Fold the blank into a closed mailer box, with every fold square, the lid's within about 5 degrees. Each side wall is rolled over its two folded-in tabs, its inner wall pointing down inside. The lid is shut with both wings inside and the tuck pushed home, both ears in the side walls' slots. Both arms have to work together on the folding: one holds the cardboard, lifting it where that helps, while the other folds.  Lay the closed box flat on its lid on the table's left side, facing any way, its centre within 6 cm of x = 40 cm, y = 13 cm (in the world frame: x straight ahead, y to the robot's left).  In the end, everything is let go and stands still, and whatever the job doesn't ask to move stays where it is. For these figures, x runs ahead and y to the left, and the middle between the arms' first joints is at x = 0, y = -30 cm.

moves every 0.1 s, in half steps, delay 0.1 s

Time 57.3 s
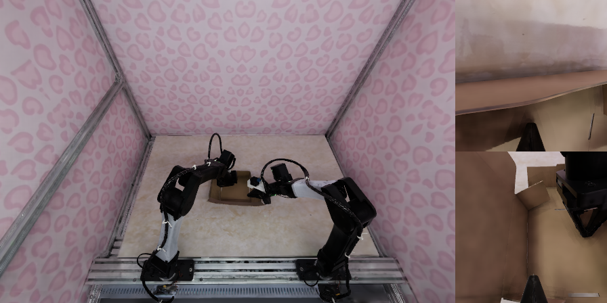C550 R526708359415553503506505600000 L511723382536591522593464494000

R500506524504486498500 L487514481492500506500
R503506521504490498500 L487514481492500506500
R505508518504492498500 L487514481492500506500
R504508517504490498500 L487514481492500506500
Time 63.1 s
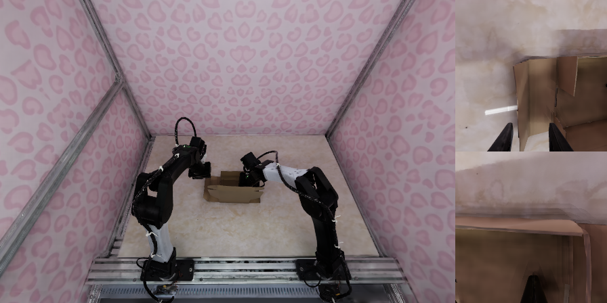C550 R522722380470593520595532493000 L475706379528594517596472497035

R505518488 L505542494502506464500
R503518487 L524532503506508476500
R505518488 L531528504505508486500
R505518488 L527526503502506491500
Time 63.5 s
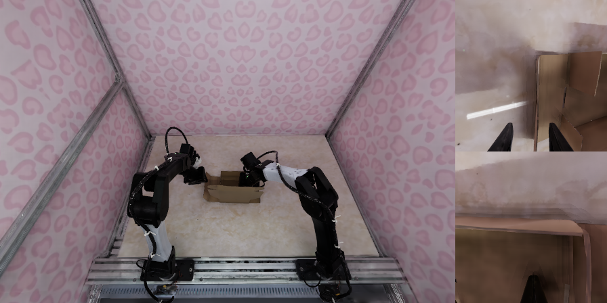C550 R522722380470593520595532493000 L473711379539590518592460498035

R503518487 L525534496497506495500
R503518487 L524540491495506496500
R503518487 L522544487493504496500
R505518488 L519550485491504498500
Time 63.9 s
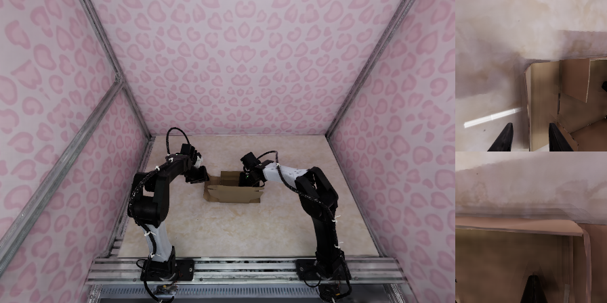C550 R522722380470593520595532493000 L475711380542588521591459495035

R503518487 L515544486490502499495
R505518488 L512538486490502499495
R505518488 L506532487490502499490
R505518488 L505532486490502499490
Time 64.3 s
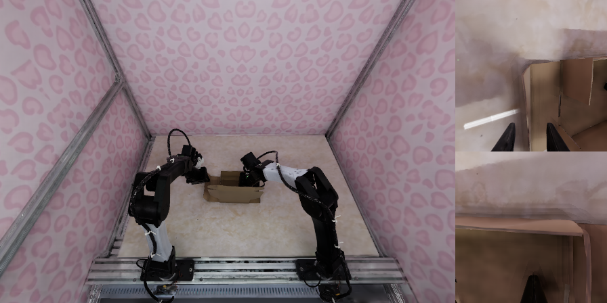C550 R522722380470593520595532493000 L476713380542588521591458494027

R503518487 L502530486489502498490
R503518487 L502530486489502498490
R505518488 L503530484490502499490
R505518488 L503530484490502499492
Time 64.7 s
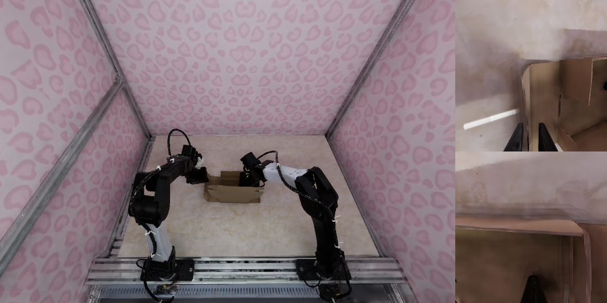C550 R522722380470593520595532493000 L476713380542588521591458494011

R505518488 L503530484490502499495
R503518487 L503530484490502499495
R503518487 L503530484490502499500
R505518488 L505528486490502499500
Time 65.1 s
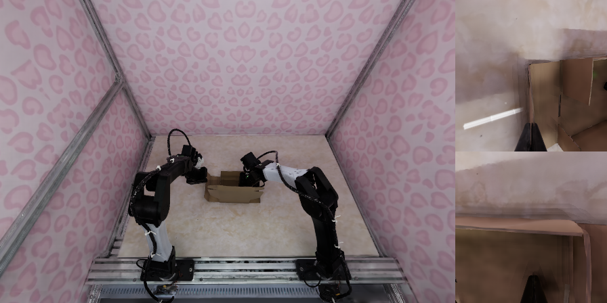C550 R522722380470593520595532493000 L476713380542588521591458495001

R505518488 L505524486490504499500
R503520487 L506516487493504499500
R503518487 L506514487494504500500
R503518487 L506514490496504499500
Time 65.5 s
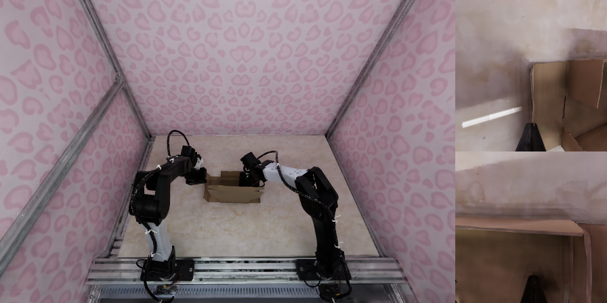C550 R522722380470593521595532493000 L475714380542588520591458496001

R503520487 L506512490496504499500
R505518488 L506512490496504499500
R503518487 L506510490496504499500
R503520487497500495500 L506510490
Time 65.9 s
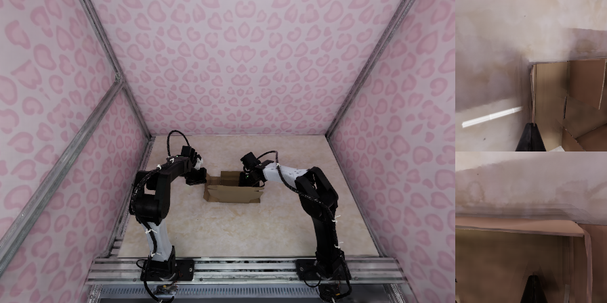C550 R522722380470593521595532493000 L475715380542588520591458496001

R505518488 L508508491
R503518487 L508508491
R503518487 L506508490
R503518487 L508508491
R505518488 L508510491
R503518487 L508508491
R505518488 L508508491
R503518487 L506508490
R503520487497500495500 L515492489497504513500
R505518488 L522474490497504524500
R505518488 L533460489498504536500
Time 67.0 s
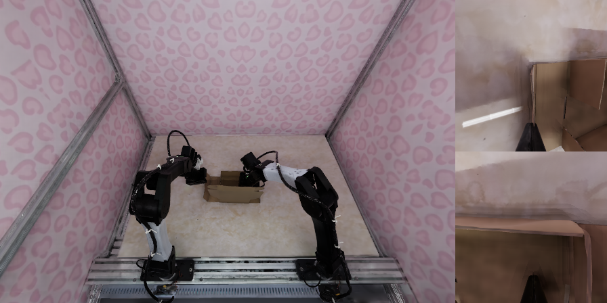C550 R522722380470593521594532493000 L475715380538590520592462496001

R503518487 L542448489500502540500
R503518487 L552440487500502537500
R503518487497500495500 L560436486499502534500
R503518487 L570444484499502526500
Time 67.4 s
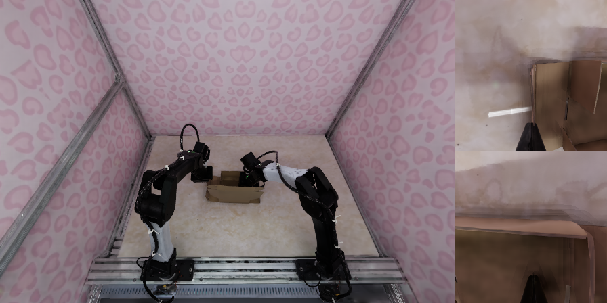C550 R522722381470593521595532493000 L478711381517596520599484495001

R503520487497500495500 L578452484498500517500
R503518487 L587464480
R503518487 L595474480497500495500
R502520486 L584478480496500486508
